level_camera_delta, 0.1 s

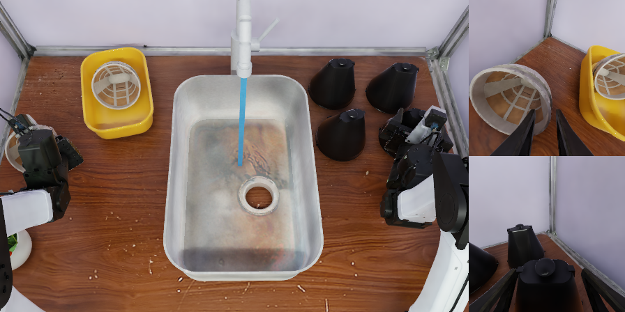R 430 761 476, 44 7 90, 90 3 -44, 93. L -400 783 421, -34 55 76, 85 -17 51, 32. Camera 853, 1 89 45, 100 -1 0

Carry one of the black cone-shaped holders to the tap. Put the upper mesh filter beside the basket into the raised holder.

R498507503497497498500 L501496506503503501499
